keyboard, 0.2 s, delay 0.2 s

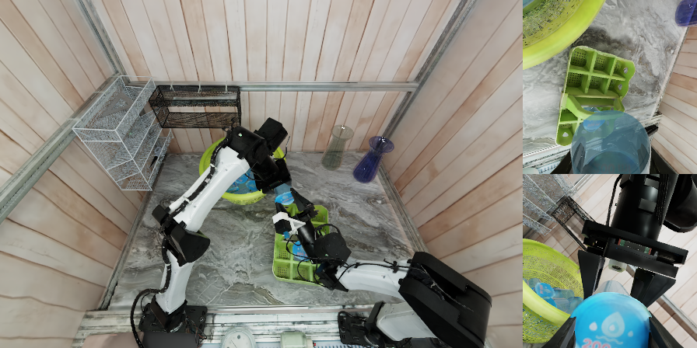R 72 527 342, -47 -29 83, 70 -70 15, 58. L 66 533 385, 47 88 8, 86 -48 18, 47. Camera 799, 0 77 64, 100 0 0

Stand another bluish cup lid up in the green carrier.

R> s1 x41 L> r1 z29
